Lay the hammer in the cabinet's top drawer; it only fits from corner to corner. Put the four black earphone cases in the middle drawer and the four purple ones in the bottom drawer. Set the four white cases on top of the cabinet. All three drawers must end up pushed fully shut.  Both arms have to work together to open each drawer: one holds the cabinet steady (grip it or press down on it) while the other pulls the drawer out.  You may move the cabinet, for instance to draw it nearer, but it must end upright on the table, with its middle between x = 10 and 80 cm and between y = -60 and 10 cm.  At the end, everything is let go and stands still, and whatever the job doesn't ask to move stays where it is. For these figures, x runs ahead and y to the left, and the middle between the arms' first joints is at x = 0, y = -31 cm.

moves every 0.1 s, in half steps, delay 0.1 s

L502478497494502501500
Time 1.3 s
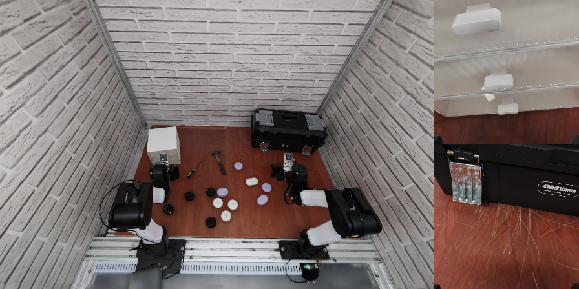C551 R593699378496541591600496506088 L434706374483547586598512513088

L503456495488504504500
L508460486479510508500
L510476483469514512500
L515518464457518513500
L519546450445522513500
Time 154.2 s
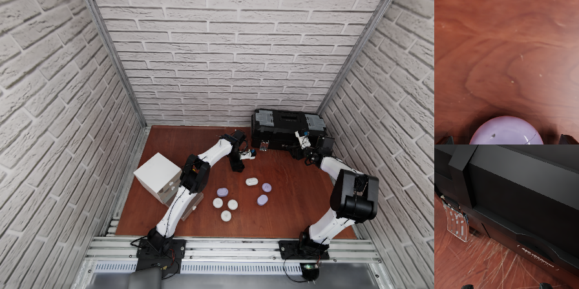C551 R606684398461551577590503544043 L538715386535594501515496401073

hold
hold
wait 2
L499498502501500498460
L499498502501500498460
L499498502500500500460
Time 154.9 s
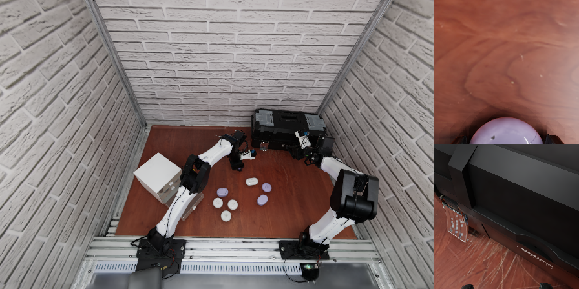C551 R606684399461551577590503544043 L538715386535594502515496401052

L500498500500500500460
L499498502500500500460
L500498500500500500460
L485464498
L472432497
L442404488503508499490
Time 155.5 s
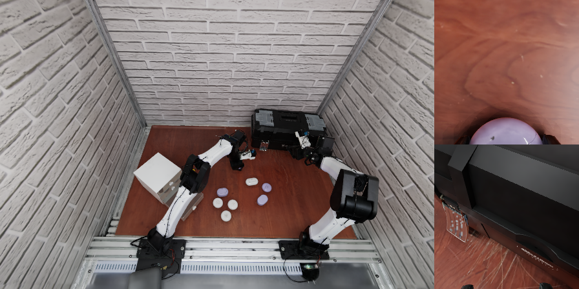C551 R606684399461551577590503544043 L538715386535594501515496401050

L417374482506516499490
L406370477510524495490
L412382472511528493490
L423414462509532494490
L429442452508534495490
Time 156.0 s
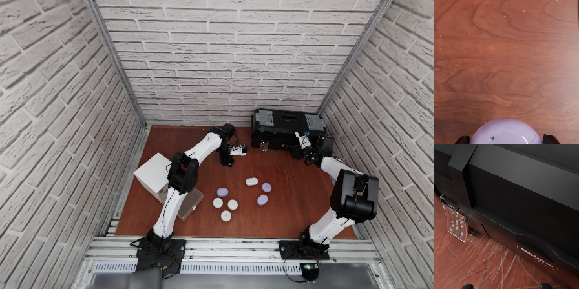C551 R606684399461551577590503544043 L522701383533594501508498400050

L432452446506534494490
L433450445509534494490
L437442450513534490490
L438444448515534488490
L442450445515534488490
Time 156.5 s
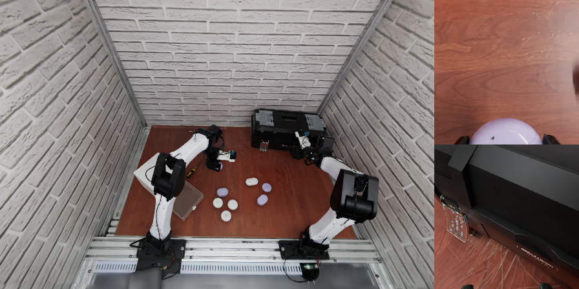C551 R606684399461551577590503544043 L506697372532595495491498400050

L446458443515532488490
L446466439513532487490
L448470435512532488490
L452474433513532487490
L456478431515532488490
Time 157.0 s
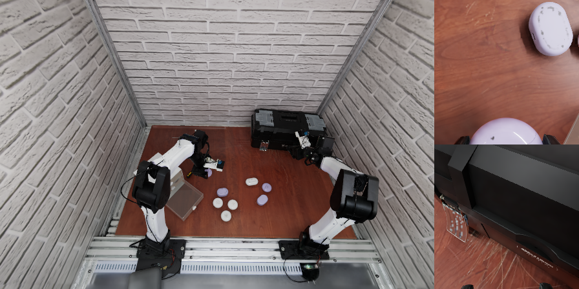C551 R606684399461551577590503544043 L494694361533594493477501403050

L457482429513530487490
L460488428513530487490
L462494428513530487490
L466500425513530487490
L473518434512528488490
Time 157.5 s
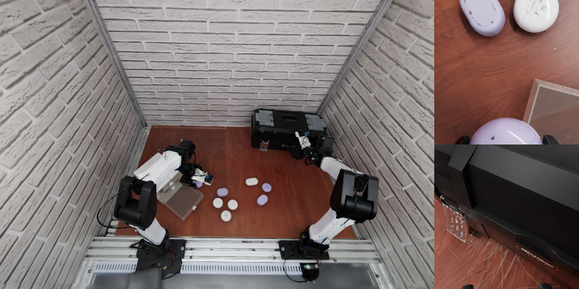C551 R606684399461551577590503544043 L483696346536593493461508408050

L482530445512524488490
L490534459509520489490
L499532478509514489490
L505526496509510489490
L508522502509506489490
